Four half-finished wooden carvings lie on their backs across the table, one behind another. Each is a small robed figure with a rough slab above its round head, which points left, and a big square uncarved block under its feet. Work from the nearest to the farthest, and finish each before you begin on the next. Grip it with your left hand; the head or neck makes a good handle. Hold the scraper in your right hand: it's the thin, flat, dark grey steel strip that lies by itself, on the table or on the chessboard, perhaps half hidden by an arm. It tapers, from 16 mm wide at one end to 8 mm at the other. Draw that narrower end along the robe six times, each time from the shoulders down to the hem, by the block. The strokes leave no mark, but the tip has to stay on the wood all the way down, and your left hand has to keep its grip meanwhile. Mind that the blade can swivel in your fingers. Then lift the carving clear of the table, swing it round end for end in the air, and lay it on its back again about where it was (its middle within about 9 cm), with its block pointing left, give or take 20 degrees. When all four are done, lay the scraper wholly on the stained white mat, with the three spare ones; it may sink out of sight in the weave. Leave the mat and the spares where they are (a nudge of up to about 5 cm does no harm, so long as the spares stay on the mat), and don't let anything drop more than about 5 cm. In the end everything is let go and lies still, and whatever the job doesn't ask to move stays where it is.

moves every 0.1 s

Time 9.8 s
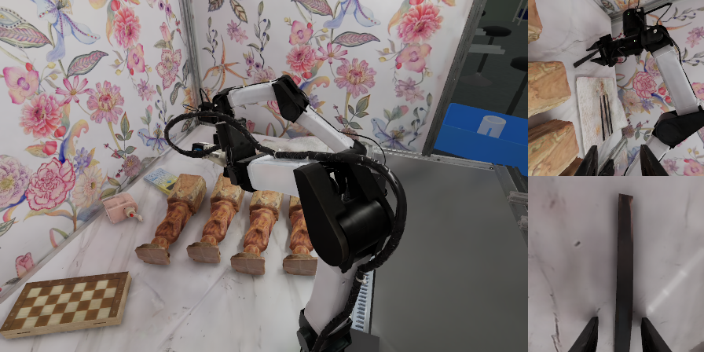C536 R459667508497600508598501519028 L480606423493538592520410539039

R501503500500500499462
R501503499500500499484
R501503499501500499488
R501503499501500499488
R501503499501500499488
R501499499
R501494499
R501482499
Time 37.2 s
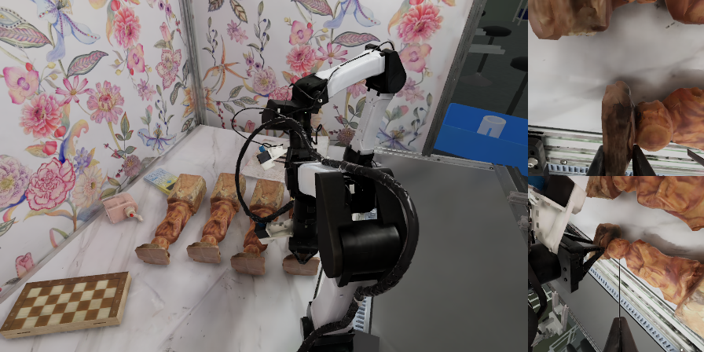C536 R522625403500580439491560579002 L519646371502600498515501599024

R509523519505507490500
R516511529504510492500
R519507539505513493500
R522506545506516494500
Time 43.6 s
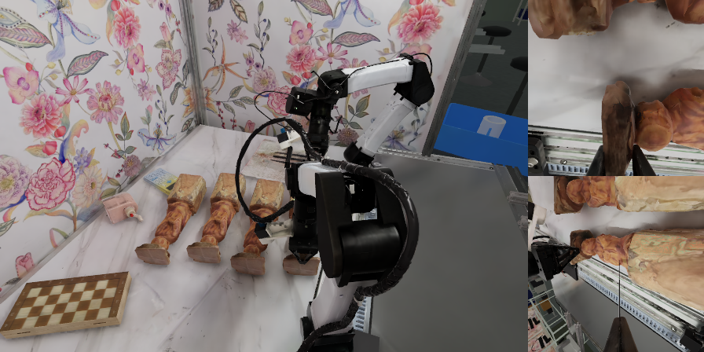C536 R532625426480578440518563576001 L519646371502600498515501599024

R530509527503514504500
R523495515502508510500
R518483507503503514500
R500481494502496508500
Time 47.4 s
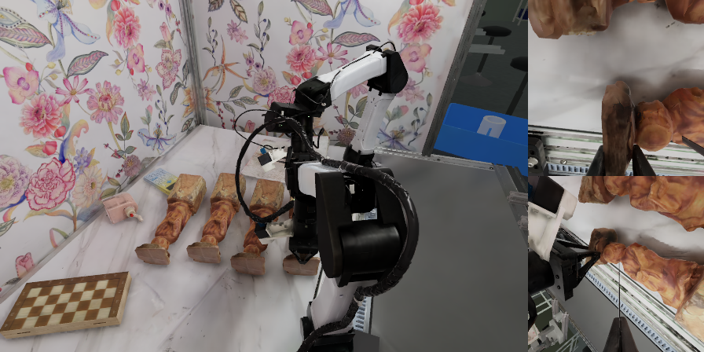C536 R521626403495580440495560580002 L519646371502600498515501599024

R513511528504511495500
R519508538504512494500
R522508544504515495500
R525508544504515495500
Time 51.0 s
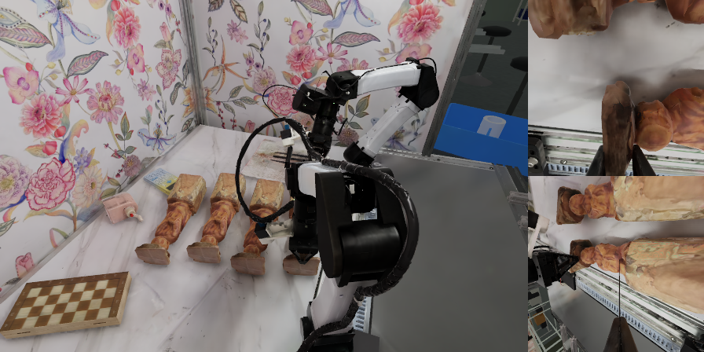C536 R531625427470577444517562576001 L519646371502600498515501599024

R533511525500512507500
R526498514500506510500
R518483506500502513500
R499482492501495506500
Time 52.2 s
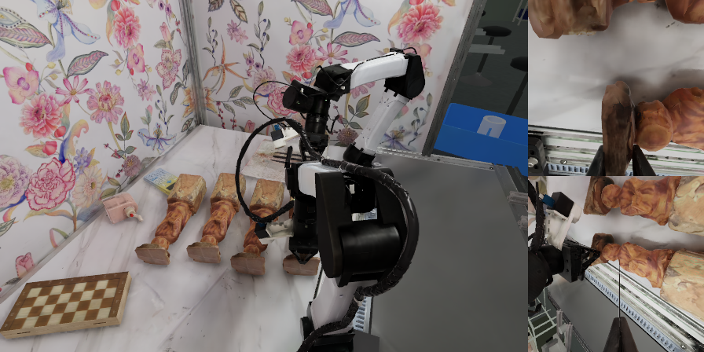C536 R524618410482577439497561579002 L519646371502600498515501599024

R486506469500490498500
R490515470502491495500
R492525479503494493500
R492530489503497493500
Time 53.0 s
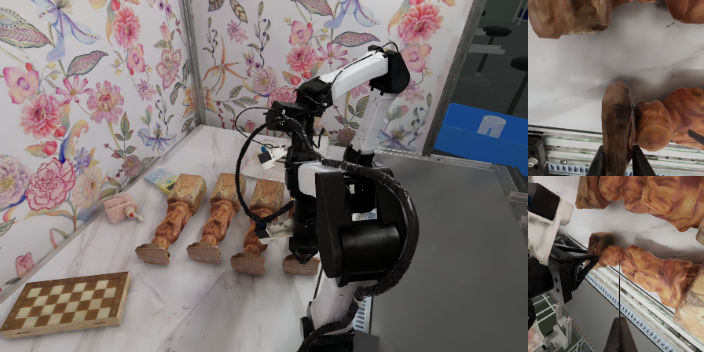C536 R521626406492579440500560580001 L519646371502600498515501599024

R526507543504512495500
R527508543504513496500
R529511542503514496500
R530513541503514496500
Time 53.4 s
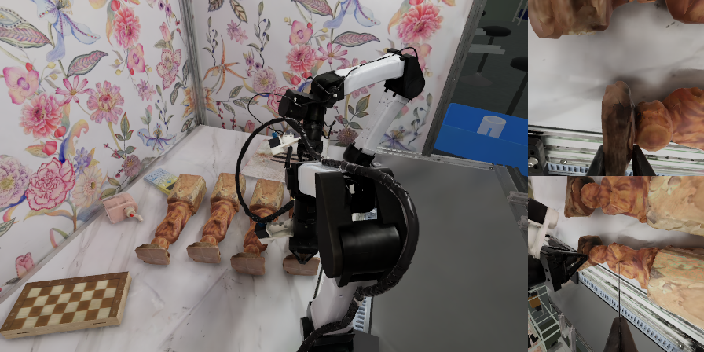C536 R526624418481579442510561579001 L519646371502600498515501599024

R532514539502515498500
R534513536501515501500
R535513530501513505500
R533511524500512507500
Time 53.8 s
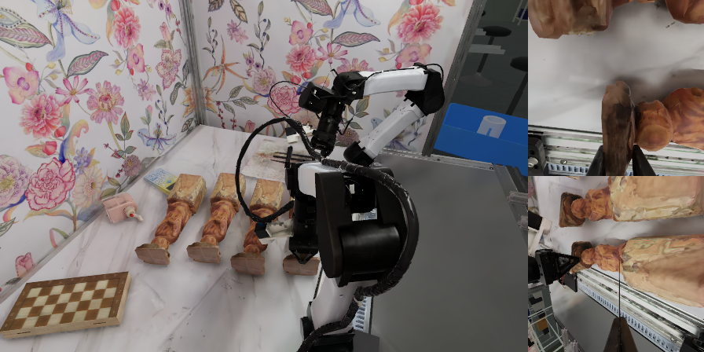C536 R534624429465575444517564575001 L519646371502600498515501599024

R526498514500506510500
R518483506500502513500
R503484497501497507500
R493486492501495502500
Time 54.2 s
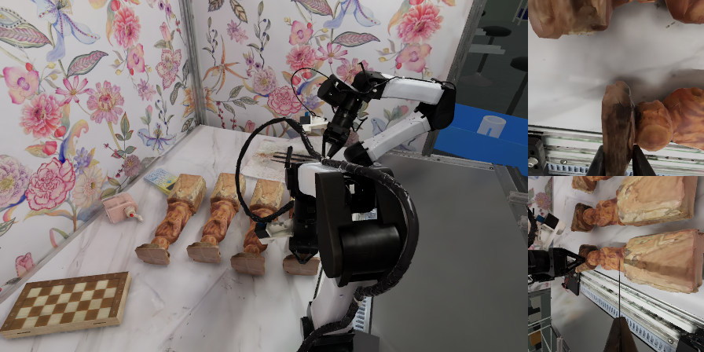C536 R538619430455570445510565575001 L519646371502600498515501599024

R487491490501494499500
R486495491500496498500
R488494492500497500500
R490492493500497502500
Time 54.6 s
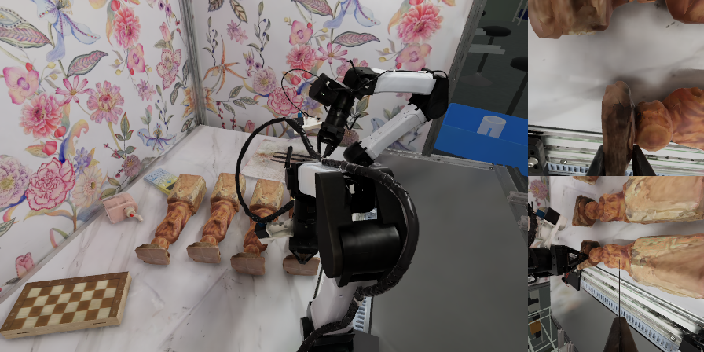C536 R535618428461573443509564576001 L519646371502600498515501599024

R490492494500497502500
R490493495
R490494494500498501500
R492494494499497502500
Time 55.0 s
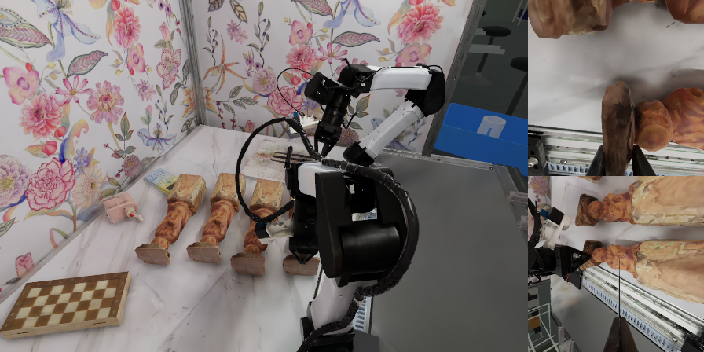C536 R533617426464573443508564577002 L519646371502600498515501599024

R493495496
R496496498
R498496498499499503500
R498496498499499503500
R498496498499499503500
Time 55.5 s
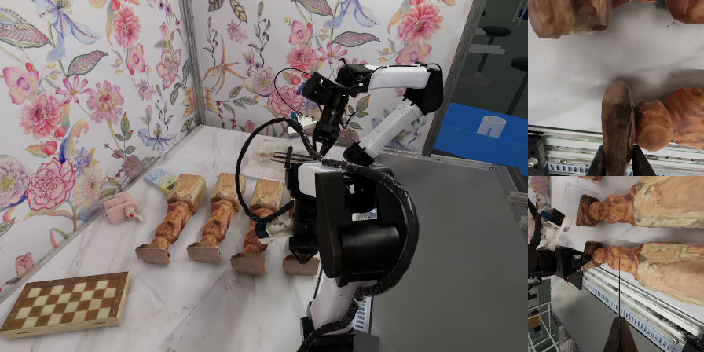C536 R532617426464573443508564577002 L519646371502600498515501599024

R498496499
R499497499
R500498499
hold
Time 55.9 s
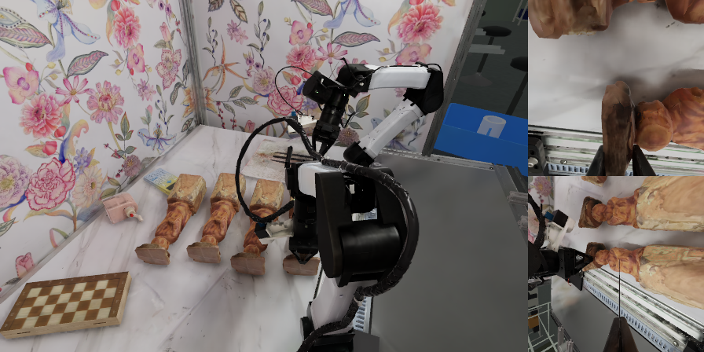C536 R532616425463572442506564576002 L519646371502600498515501599024

hold
hold
hold
R501486506 L500494501498500500490
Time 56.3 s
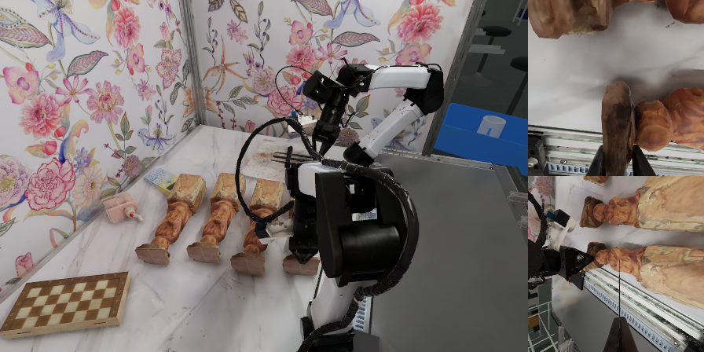C536 R532616425463572442505565576002 L519646371502600498515501599024

R501473513500501499500 L500489502496500500490
R501476512 L500490502496500500490
R500489521502501496500 L498490497497500501490
R501503529503501492500 L497489492497500501490
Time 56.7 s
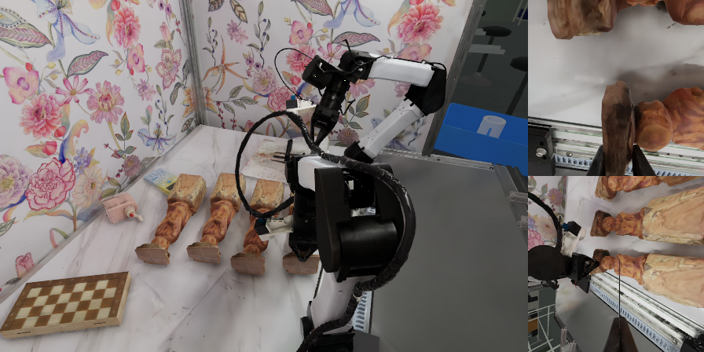C536 R529607431458571443505565576002 L519643371502600494515506599024

R498504535504503491500 L496488488496500501490
R496503536503501493500 L494488478496501500490
R498503534503499494500 L491490470
R497504537503500494500 L488491464
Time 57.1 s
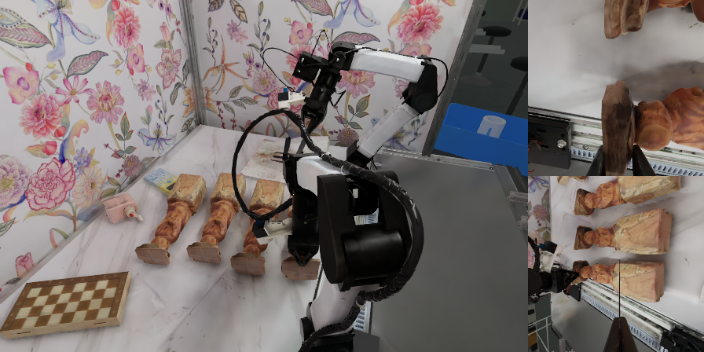C536 R524607445458576450515560578002 L517640364502599489515510598024

R501504522501498495500 L490494474
R500504522501498495500 L488496477501502501490
R499502526501500495500 L486498477502503502490
R495501535501502494500 L483499471502503502490
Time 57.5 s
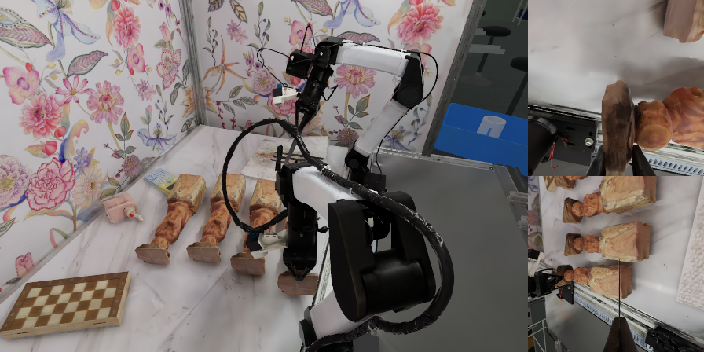C536 R520607455458578453518557580002 L515639353503599487514512598024

R498503525500501494500 L486498479502503502490
R499505524501501493500 L484498480502504503490
R499505527501502493500 L482500480503504503490
R495504536502504492500 L479500474504504503490
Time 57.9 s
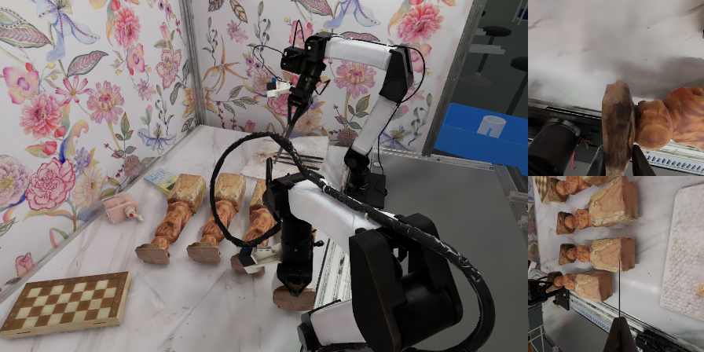C536 R515607465458579456521555581002 L512639344505599487515512598024

R499506527501503492500 L483499481503504504490
R500507526501503492500 L482499484503505505490
R500506528501503492500 L479499487504506506490
R495505537502505491500 L476500484504507506490
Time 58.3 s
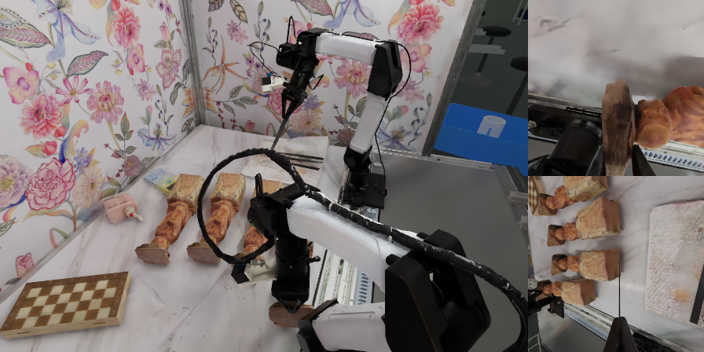C536 R511607476457582461525552581002 L509639335507599487514512598024

R499507527501503492500 L479500489503506506490
R500508526500503491500 L476499486503507507490
R500507528500504491500 L471499483504508509490
R499505527500504492500 L472499485504508509490
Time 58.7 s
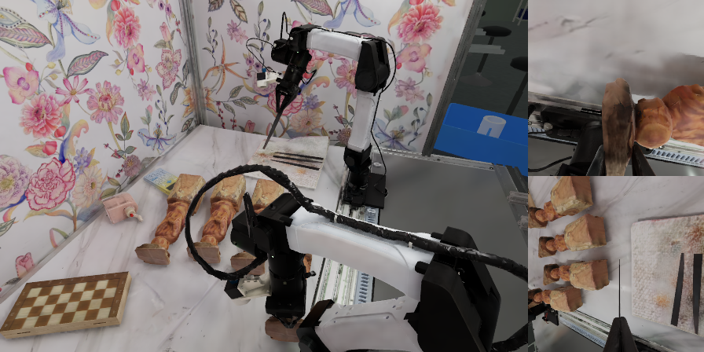C536 R506607487457584466530549582002 L507639328510599489514510599024

R504507515499503492500 L469499480503509510490
R510508502497502492500 L467497474501510510490
R511506497497501493500 L464497466501510511490
R510506497497501493500 L460496464500512512490
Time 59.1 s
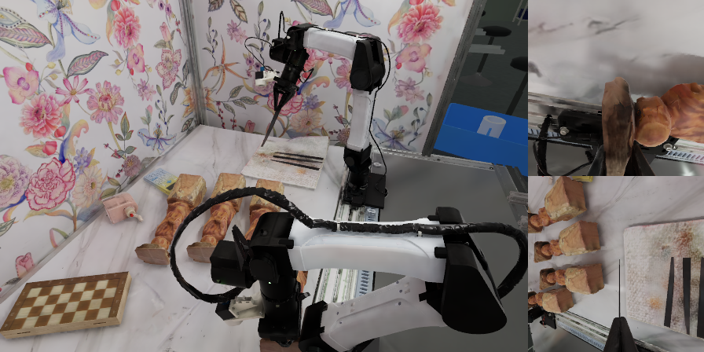C536 R506607490458585467531548582002 L505640318513599492512507599023

R510506497497501493500 L457496463499514514490
R510506497497501494500 L452496464499515515490
R508505497497501494500 L448496466498515517490
R506505498497501496500 L444494467497515519490
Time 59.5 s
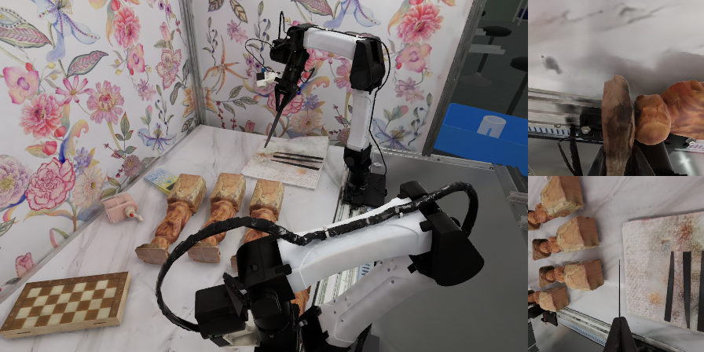C536 R507608489461586466533547581002 L504641309519598494515503599023

R504504499498501497500 L443493469497514522490
R502502500 L443492469496512523490
L444494472497510523490
L444496475497509523490
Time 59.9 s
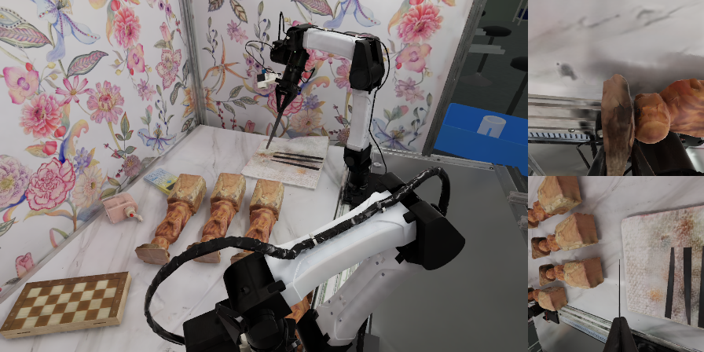C536 R508609489462586465534548581002 L502642304520598496520500598023

L445498478497508523490
L447501480498507523490
L449504481498505522490
L450507480499504522490
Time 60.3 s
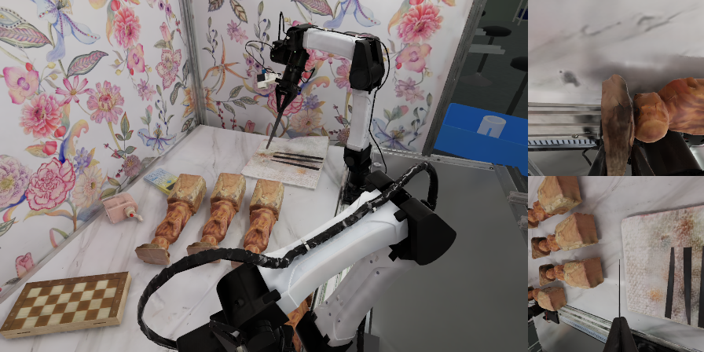C536 R508609489462586465534548581002 L501642303520598500523496597022

L451508480498504521490
L452510480497503521490
L458509482495503521490
L463508484494503520490
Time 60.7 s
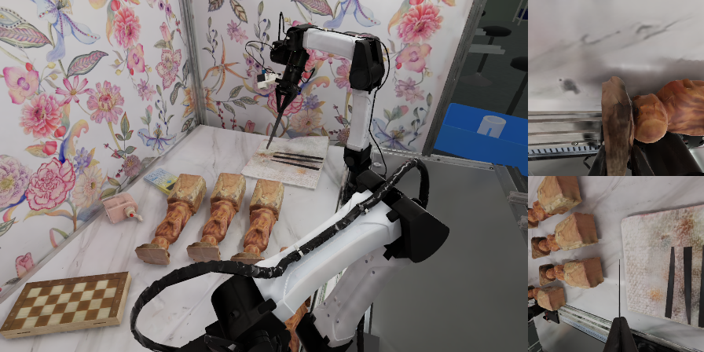C536 R508609489463586465535548581002 L499643302519598504523492597022

L467507485493503520490
L470508486494503519490
L473508487494502517490
L475509487494502516490
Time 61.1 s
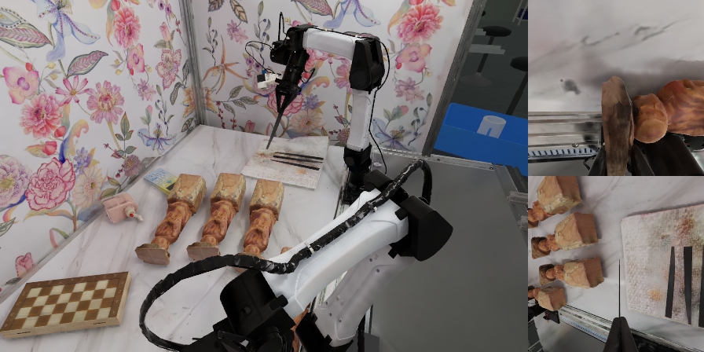C536 R508609489463586465535548581002 L500643303514599503524493597022

L476509488494502515490
L476508487494501514490
L477506487494501512490
L478504487494501512490
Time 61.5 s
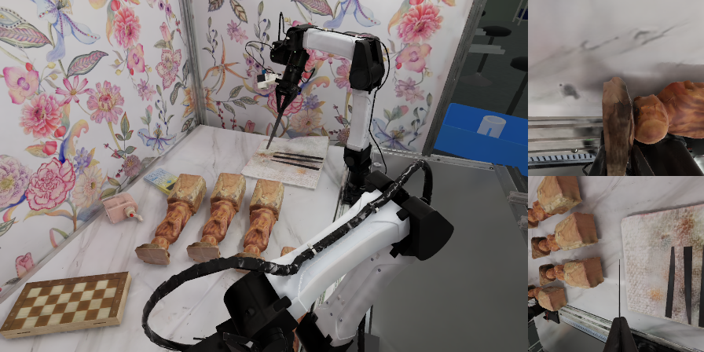C536 R508609489463586465535548581002 L500644303512599504524493597022

L478504487494501512490
L478504487494501512490
L478504487494501511490
L478504487494501511490
L478504487494501511490
L478504487494501511490
L478504487494501511490
L478504487494501511490
L478504487494501511490
L478504487494501511490
L500500500500500500490
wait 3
L496497501497501504490
L494494502494502507490
L489492504491504510490
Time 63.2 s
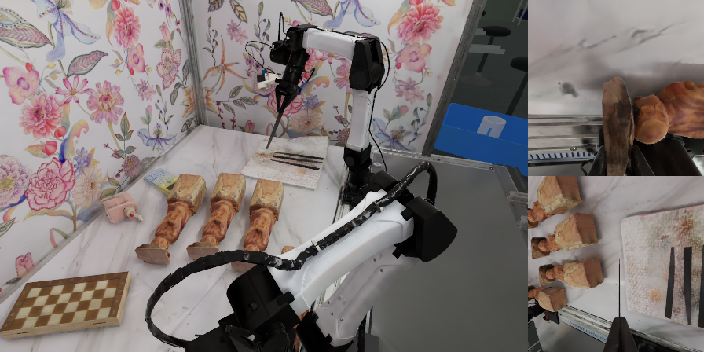C536 R508609489462586465535548581002 L500643304512599502525495597022

L481491504490506513490
L468494502491509513490
L457495499493511514490
L454496495494509515490
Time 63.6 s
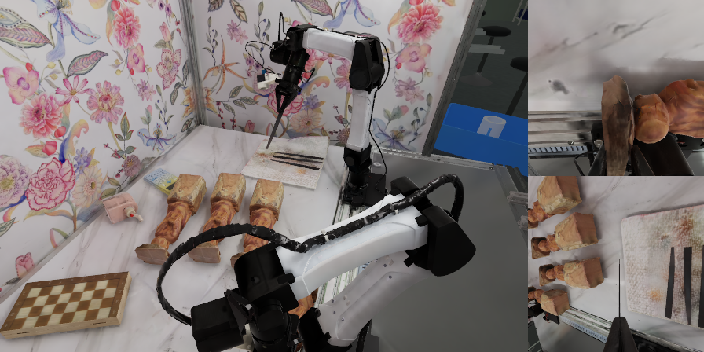C536 R508609489462586465535548581002 L501642308514599497531499595022

L449496493495509517490
L447496493496509518490
L444496493497510519490
L446495493497509520490
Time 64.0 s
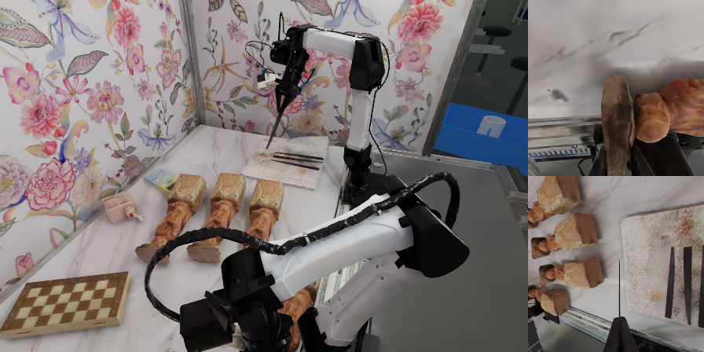C536 R508609489462586465535548581002 L499643309518598497535497594022

L447496492498508521490
L448498492499507521490
L448500492499507521490
L448499492499507522490
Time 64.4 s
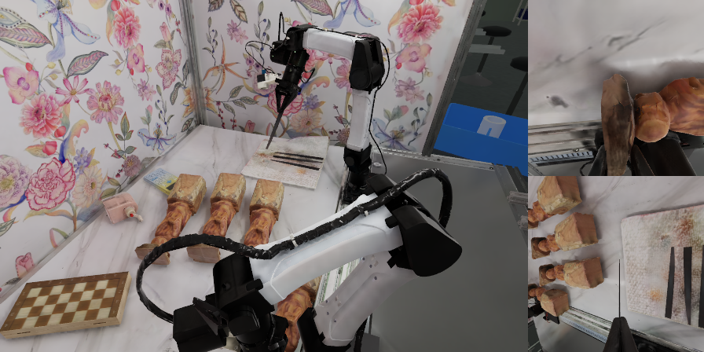C536 R508609489462586465535548581002 L498645309520598498537495593022

L450500491500506522490
L450502490500506522490
L451502491500506522490
L451501491499505522490
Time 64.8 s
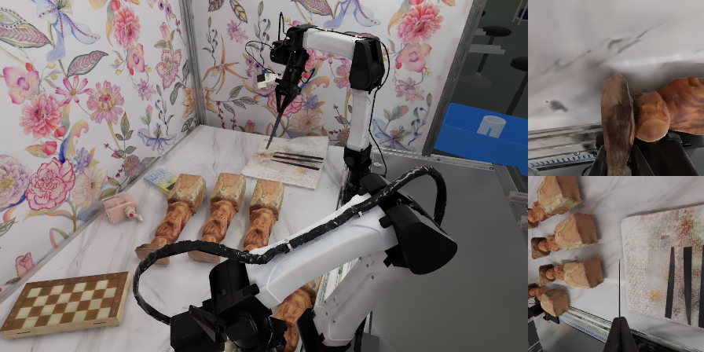C536 R508609489462586465535548581002 L497645308521598499538493592022

L452500492498504522490
L452500492498504522490
L452500492498504522490
L452500492498504522490
L452500492498504522490
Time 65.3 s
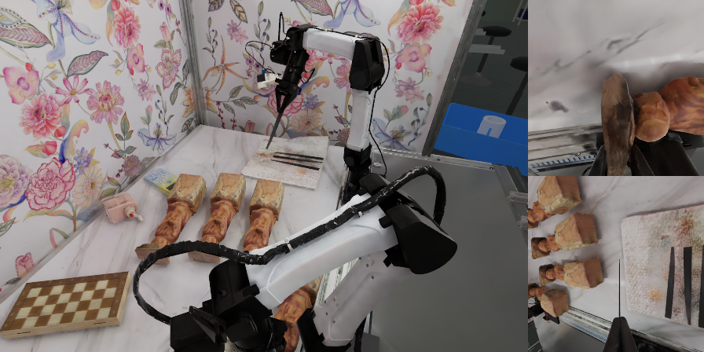C536 R508609489462586465535548581002 L497645308520598500539492592022

L454499491497504521490
L456499491497502520490
L458499490496501519490
L461499490495499518490
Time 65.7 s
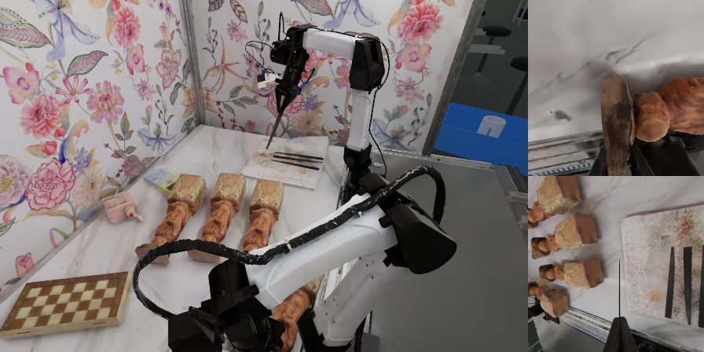C536 R508609489462586465535548581002 L495645309517599502543491590022

L463499490495498517490
L465499490495497516490
L466499489495497516490
L469499489495497514490
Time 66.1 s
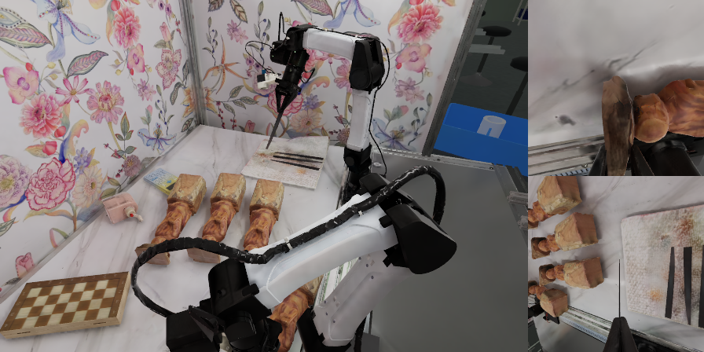C536 R508609489462586465535548581002 L493645309514599502544492589022

L471500490495497513490
L474500490495497512490
L477500491495497511490
L479500491495497510490
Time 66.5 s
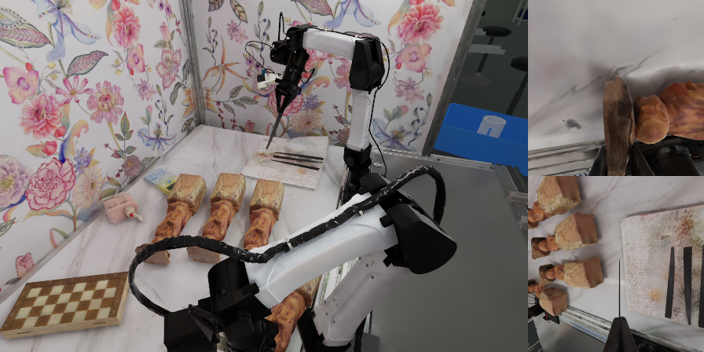C536 R508609489462586465535548581002 L491645309510599502544494589022

L481500492496497509490
L484501493496497508490
L488501494497497505490
L490501494497497504490
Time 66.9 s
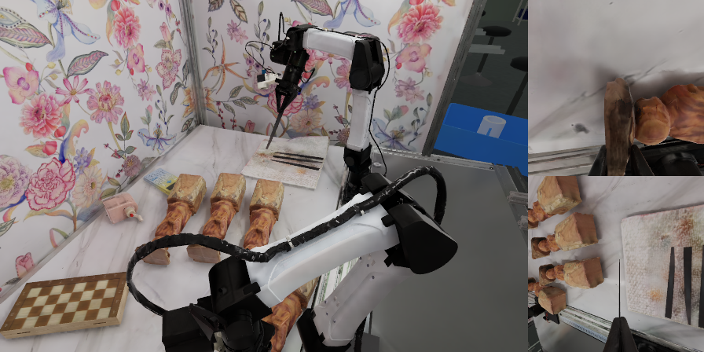C536 R508609489462586465535548581002 L488645308505600500545497589022

L492501495497497503490
L493501495498497503490
L495501496498498502490
L497501497
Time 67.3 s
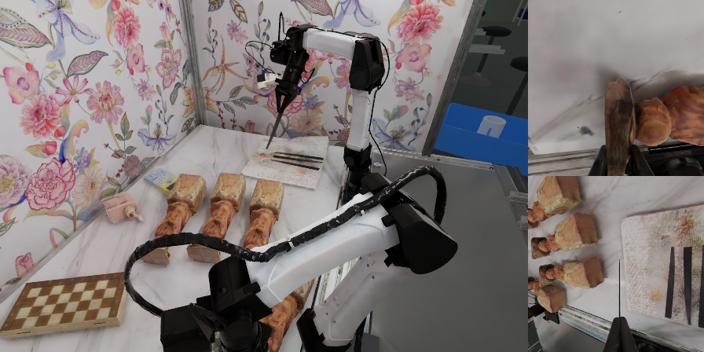C536 R508609489462586465535548581002 L487645307503600499544500590022

L499501498
L501502499
L502502499
L502502499
L502502499
L502502499
L502502499
L502501499
L502501499
L502501499
L502498499499499499540
L502496499499499499540
